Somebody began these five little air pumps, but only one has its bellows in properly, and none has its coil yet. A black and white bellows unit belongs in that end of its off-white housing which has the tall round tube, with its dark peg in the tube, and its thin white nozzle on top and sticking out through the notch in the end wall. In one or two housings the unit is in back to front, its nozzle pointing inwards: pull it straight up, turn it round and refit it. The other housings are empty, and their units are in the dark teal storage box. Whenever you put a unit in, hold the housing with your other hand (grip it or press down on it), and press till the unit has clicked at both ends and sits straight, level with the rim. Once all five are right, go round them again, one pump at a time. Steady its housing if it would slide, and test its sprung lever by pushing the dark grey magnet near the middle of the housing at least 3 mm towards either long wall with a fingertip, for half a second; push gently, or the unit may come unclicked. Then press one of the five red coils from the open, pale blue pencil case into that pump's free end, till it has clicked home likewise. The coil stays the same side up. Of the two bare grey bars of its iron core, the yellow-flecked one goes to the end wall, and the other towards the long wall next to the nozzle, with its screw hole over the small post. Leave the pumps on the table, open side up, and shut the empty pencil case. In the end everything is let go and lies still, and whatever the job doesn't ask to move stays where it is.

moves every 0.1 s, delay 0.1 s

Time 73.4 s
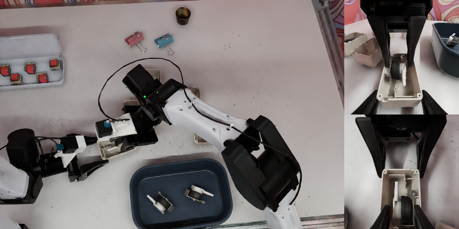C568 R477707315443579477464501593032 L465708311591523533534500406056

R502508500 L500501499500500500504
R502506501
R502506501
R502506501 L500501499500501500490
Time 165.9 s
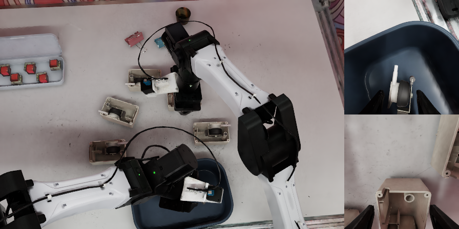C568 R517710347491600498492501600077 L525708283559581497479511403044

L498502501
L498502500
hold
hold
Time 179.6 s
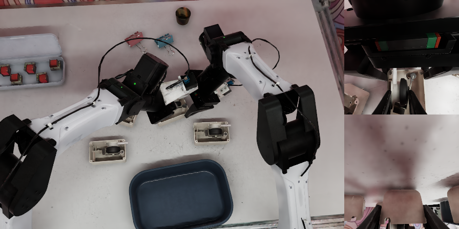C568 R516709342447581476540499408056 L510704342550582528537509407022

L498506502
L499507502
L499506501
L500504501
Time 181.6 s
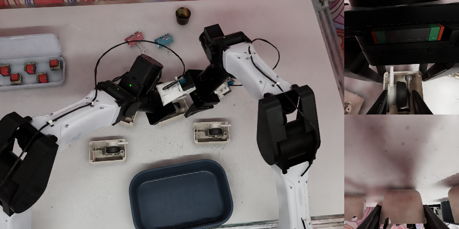C568 R516709342446581476539499408056 L511705342558577525536503407032

L500482501501498488500
L499482501501498492500
L499482501501498494500
L499483501501498495500
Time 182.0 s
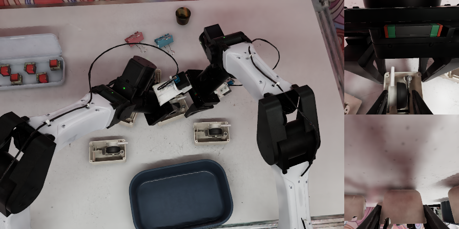C568 R516709342446581476539499408056 L511705342564573525537500407032

L499483501502498496500
L499483501502499496500
L499483501502499496500
L499484501502499496500
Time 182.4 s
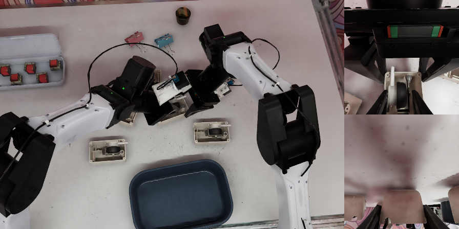C568 R516709342446581476539499408056 L511704342564572526538499407032

L501488500501500497500
L503495496
L504501494
L503502494
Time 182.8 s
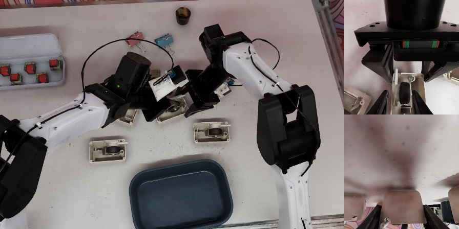C568 R516709342446581476539499408056 L510700344566569529540501408032

L503502494
L502502495
L501502496
L501502496
L500502497
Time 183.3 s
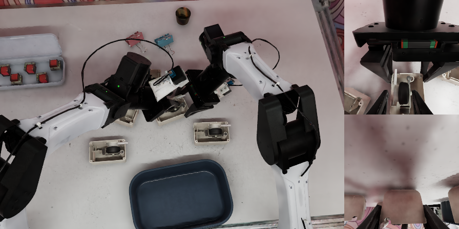C568 R516709342446581476539499408056 L510700343566569529540500408032

L500502498
hold
hold
hold
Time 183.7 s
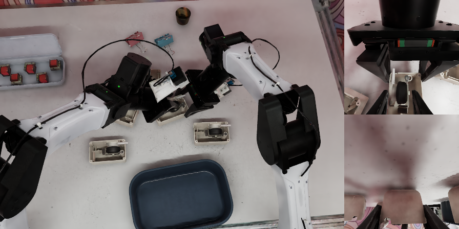C568 R516709342446581476539499408056 L510700343566570527539499408032

L500501501501500500469
L501502501501500500469
L501504501501500500487
L501507502
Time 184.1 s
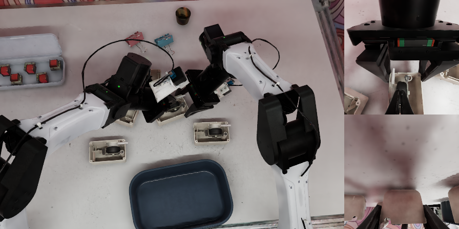C568 R516709342446581476539499408056 L510700342566570527539499408000

L500512502
L500517502
L498524499499499502500
L495531497497499503500
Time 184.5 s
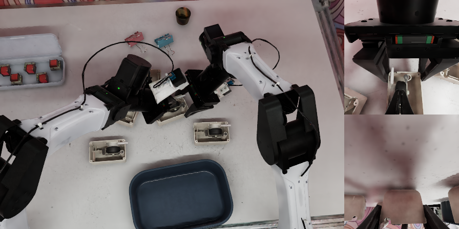C568 R516709342446581476539499408056 L510702342566569527539499408000

L491539491495499506500
L486546486492498509500
L479557479488498514500
L473569472484498518500
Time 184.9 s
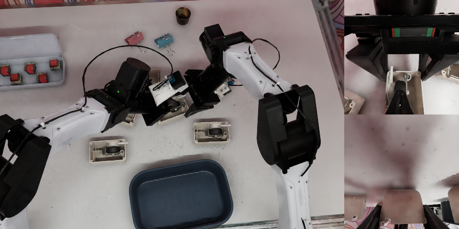C568 R516709342446581476539499408056 L510703342568568528538500408000

L467579465480497521500
L463588458477497524500
L459594455475497526500
L454603450472497529500
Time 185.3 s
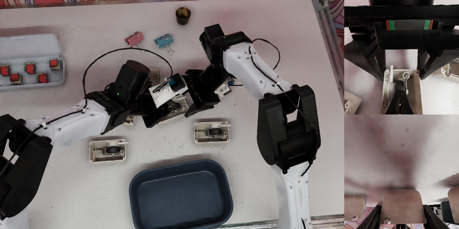C568 R516709342446581476539499408056 L510704341568568528538500407000

L452606447471497530500
L451608445470497531500
L451604446471497531500
L452603447471497530500
L451603446471497530500
L451603446471497531500
L451603446471497530500
L451603446471497530500
L451603446471497531500
L451603446471497531500
L455597450472497529500
L458591453474497527500
L464578460478498523500
L470565468481498519500
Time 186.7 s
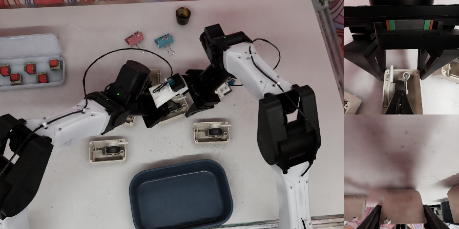C568 R516709342447581477539499408056 L511704341568567528538500407000

L477551477485498515500
L485534486490498511500
L490518493493499508500
L495502499496499505500
L495489502498498503500
L496476505500498501500
L492471509501496501500
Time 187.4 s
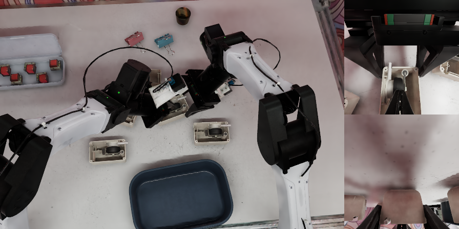C568 R516709342447581477539499408056 L510705340566570525538497407000

L489467513503494500500
R500500500500499499522 L474475520502487501500
R500499500500499499522 L458487527501480502500
R499496500500499500515 L439497535498472504533
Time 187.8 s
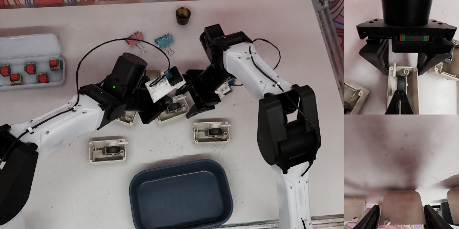C568 R516710342447582477539499408062 L508698341566570527540498408000

R498492499 L427505537497467505533
R497484499 L422506539496464505522
R497476499 L420505539496463504500
R497467500 L420503540497463504500
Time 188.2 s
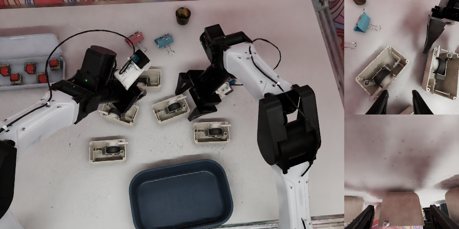C568 R517710342449583476539498408077 L485699352551574544568496427032

R496460502 L419503538497462504500
R497459501502498501500 L418504537497462505500
R497460499502497501500 L418504536496462505500
R494463496509488501500 L418503538496462505500
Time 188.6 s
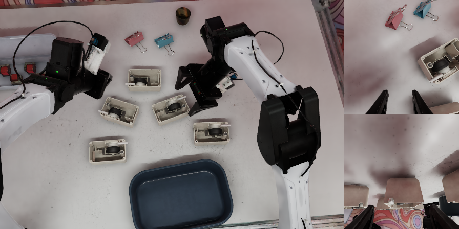C568 R517704343449583477540498408077 L463700361533577555588496452032

R490465494514479501500 L419505540496463505500
R481470493526463502500 L425510536495465505500
R474471495535451503500 L430514530494468504500
R470476494541441504500 L447512521495476503500
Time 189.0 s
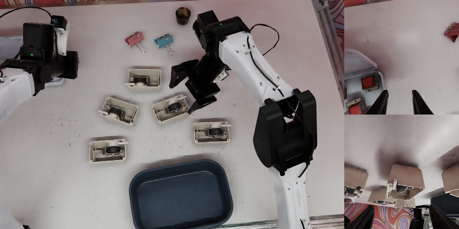C568 R514699341455586476560510420077 L437699373508579560599498489032

R467477497545435505500 L460510515496482503500
R467478500546432505500 L475508508497489503500
R467480501546431504500 L485507505497493502500
R467483501545430502477 L489507503498495502500
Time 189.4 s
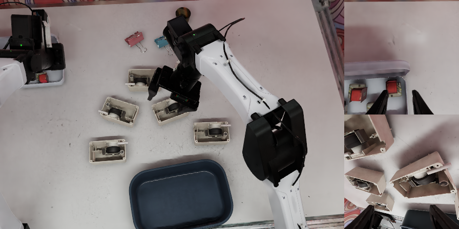C568 R503697337464592484592533479077 L427701377499581558600498505032

R466483501544429501477 L490506504498495502500
R465482501543429500487 L489506504499496503500
R464480501542430500500 L490506504499496503500
R463483502538437500500 L491506503499497502500
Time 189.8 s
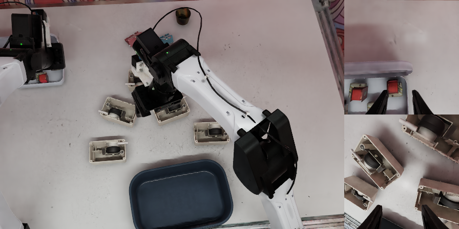C568 R493698333471596495579526555054 L427701377497582557600499506032

R463486504534444501500 L494503503
R465494507525460502500 L497500502
R467500510518473503500 L499498501
R474504511511485503500
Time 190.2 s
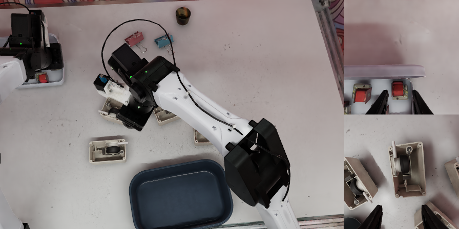C568 R484699330472596506540506592054 L425702378495582557600500509032

R479508511505493503500
R484503509503497503500
R487495508503498504500
R488489507503499505500
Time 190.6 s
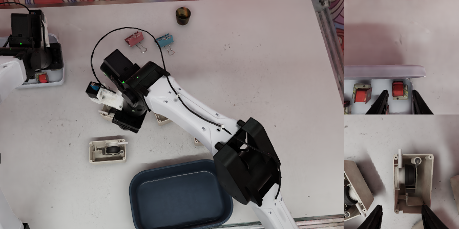C568 R481704331473596507532502595054 L424702378495582557600500509032

R487488507503499505500
R488488506503499505500
R488489506503499505500
R491493504502499504500
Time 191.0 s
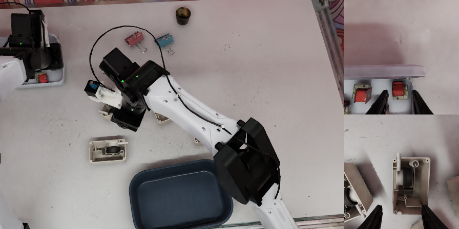C568 R480702332472596508532501595054 L424702378495582557600500509032

R494496502501499503500
R496498500
R497499499
R498499499
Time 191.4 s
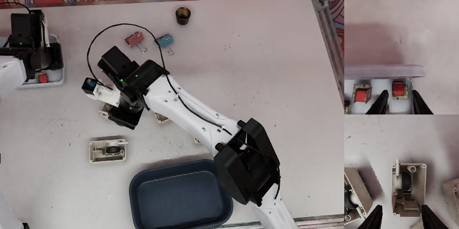C568 R478701333470595510531500595054 L424702378495582557600500509032

hold
hold
hold
hold
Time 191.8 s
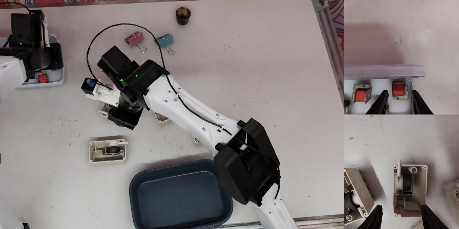C568 R478701333469595510531500595054 L424702378495582557600500509032

hold
R499503501 L499501501
R498505502501501501500 L499502502501499500500
R497511501 L498507502
R498518500 L497511502502498500500
R501525497 L496517502
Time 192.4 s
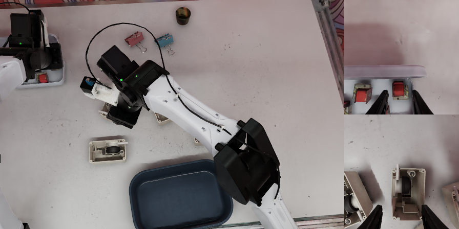C568 R476701334467594511530500595054 L424702378495582557600500509032

R503528496 L495523500
R504525496498501498500 L496527497499498500500
R505521496498501498500 L498526497
R504515497498501498500 L499522496498499500500
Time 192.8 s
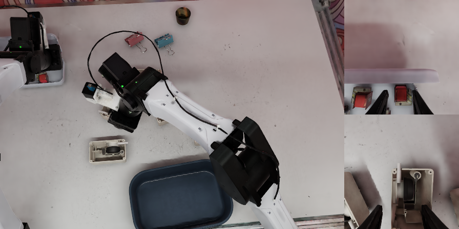C568 R476707333467594511530500595054 L423705379494581558599500510032

R504512496498501498500 L500518497
R504510496498501498500 L500515496
R504509496498501498500 L500514496
R504509496498501498500 L500514495
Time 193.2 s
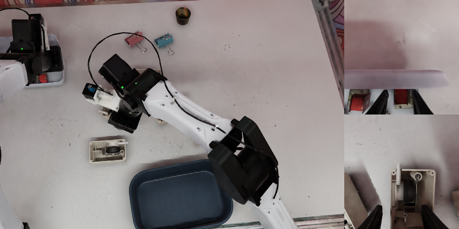C568 R476708333467594511530499595054 L423707379494581558599500510032

R505509496498501498500 L500514495
R505509496498501498500 L500514495
R504507497 L500512496
R502503499 L500507498
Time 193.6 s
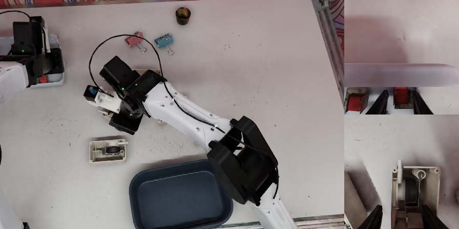C568 R477710332468594510530500595054 L423709378494582557599500511032

hold
hold
hold
hold
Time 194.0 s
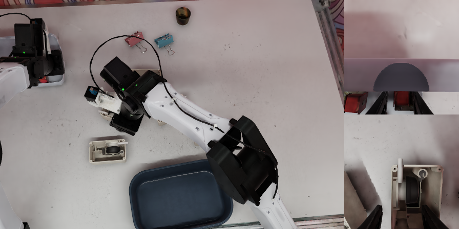C568 R477710332469595509531501595054 L423710378493582557599500511032

hold
R500499500500500500472 L501500500499500500481
R500499500500500500472 L500500500499500500481
R500499500500500500485 L500500500500500500489
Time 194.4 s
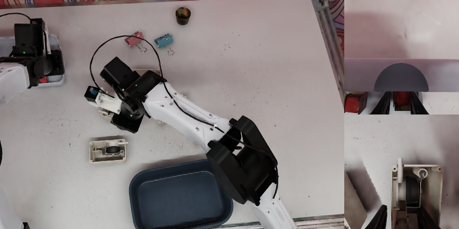C568 R477710332469595509531501595034 L423710378493582557599500511022

L500500500500500500494
L500500500499500500494
L500500500499500500494
L500500500500500500504
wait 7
R500499501500500500522 L500499500
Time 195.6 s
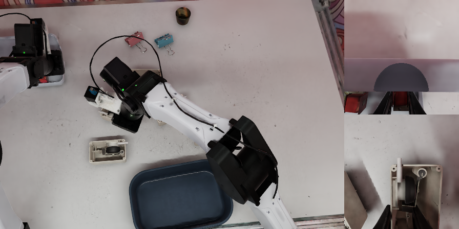C568 R477710332469595509531501595027 L423710378493582557599500511020

R500499501500500500522 L500497500
R500495501501500501513 L498491501502500500500
R499492502 L498486501
R498481503 L497479501504500500500
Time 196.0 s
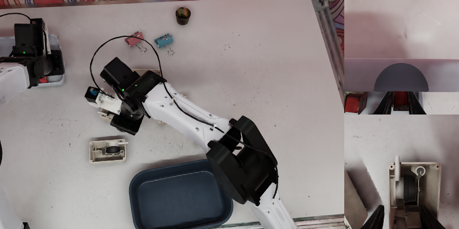C568 R478710332470595509531501595049 L423710378493582557599500511020

R498471503 L496473501506500500500
R498463503 L496469500507500500500
R500462502 L496467501508500500500
R512470502 L496465501507500500500
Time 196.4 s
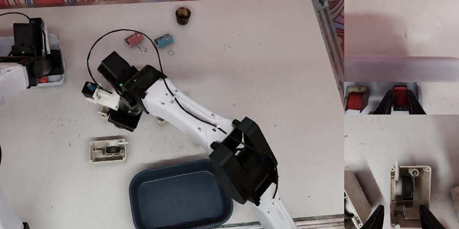C568 R477704333469595509531501595049 L422709377493581558599500512020

R521474505500499501500 L497465502506501500500
R540478510 L503461497504502499500
R556478517501497502500 L509454494504503498500
R570479521502497503500 L525450486505507497500
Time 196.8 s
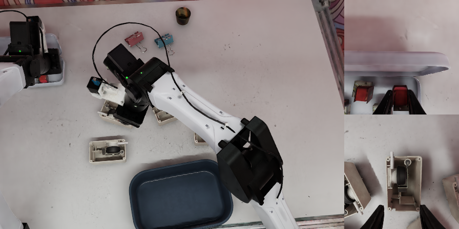C568 R484701334471595508532502595049 L422705375493582557599500512020

R573479524503496503500 L539451479505510495500
R568481520503495503500 L556462467503513493500
R560483518503494503500 L565478456500515492500
R544485511503494503500 L566490450497515492500
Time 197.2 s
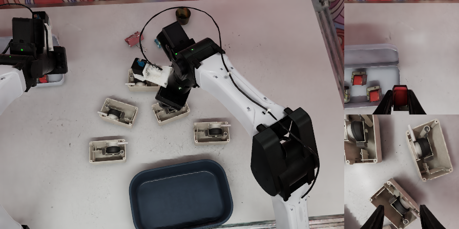C568 R506698344471595509535502594049 L431695371499580559600498505020

R531487505502495503500 L565492449497515491500
R514488499501495503500 L564488452498514491500
R502488495501495503500 L563485452499514490500
R498488494501496503500 L561486456499513490500
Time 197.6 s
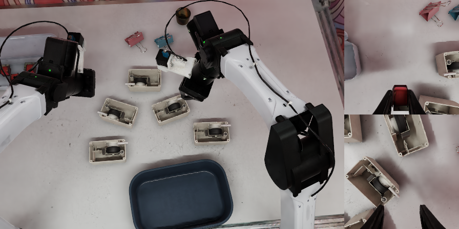C568 R520697350471595510535501594049 L453696355513584553599492488020

R497488495501497503500 L558490458499513491500
R497488495502497503500 L546497467500510492500
R497488496502497503500 L535502474501508493500
R498489496502498503500 L519502486502504494500
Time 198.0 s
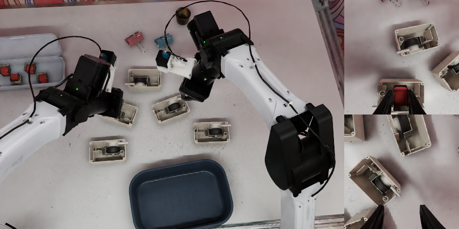C568 R520697349470595509533501594049 L474697341527585545595485472020

R498493498 L510499495503502495500
R499499498 L506493502504501495500
R500502500 L506491503505501495500
R500503501 L505491503504501495500
